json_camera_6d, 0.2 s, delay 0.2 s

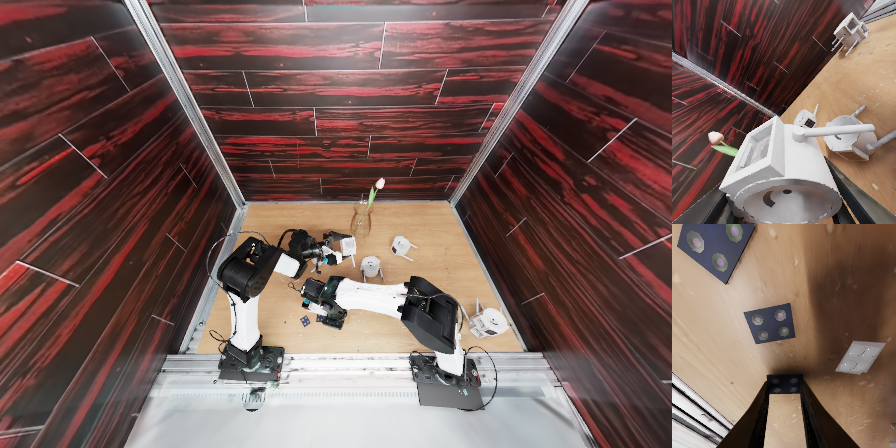R 3 336 725, 4 64 77, 27 -75 60, 32. L 45 82 763, 99 -13 10, 9 96 28, 72. Camera 795, -1 -63 -78
{"right": {"position": [0.003, 0.336, 0.725], "rotation": [-0.962, -0.186, 0.200, 0.270, -0.750, 0.604], "gripper": 0.032}, "left": {"position": [0.045, 0.082, 0.763], "rotation": [0.130, 0.263, -0.956, 0.094, 0.956, 0.276], "gripper": 0.072}}

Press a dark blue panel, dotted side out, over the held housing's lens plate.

{"right": {"position": [0.011, 0.246, 0.633], "rotation": [-0.809, -0.513, 0.286, 0.584, -0.655, 0.478], "gripper": 0.021}, "left": {"position": [0.045, 0.082, 0.763], "rotation": [0.130, 0.264, -0.956, 0.094, 0.956, 0.277], "gripper": 0.031}}
